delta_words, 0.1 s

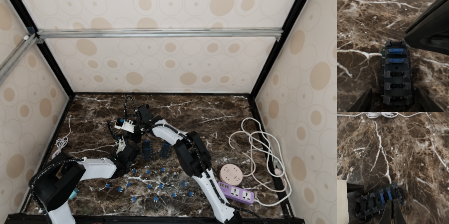R -224 857 516, -77 63 3, 5 2 100, 4. L -231 905 450, -21 68 70, 96 2 27, 61. Camera 929, -1 79 62, 100 1 0

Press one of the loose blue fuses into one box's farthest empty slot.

R close 4 L close 11
